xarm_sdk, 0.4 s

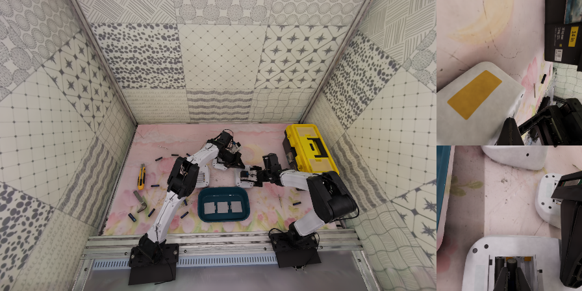R 307 -135 51, 33 65 -69, 93 -11 34, 9. L 367 -134 65, -27 -77 -58, -27 -52 81, 0. Camera -110 63 902, 60 -7 -80, -9 -100 2
right.set_servo_cartesian([307.4, -135.5, 51.0, 153.7, -40.0, 101.0])
right.set_gripper_position(86)
left.set_servo_cartesian([367.5, -134.0, 64.9, 125.6, -3.8, -22.0])
left.set_gripper_position(0)

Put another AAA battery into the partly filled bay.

right.set_servo_cartesian([305.5, -139.6, 46.5, 154.4, -38.5, 100.0])
right.set_gripper_position(0)
left.set_servo_cartesian([368.8, -129.3, 55.0, 127.2, -2.3, -21.1])
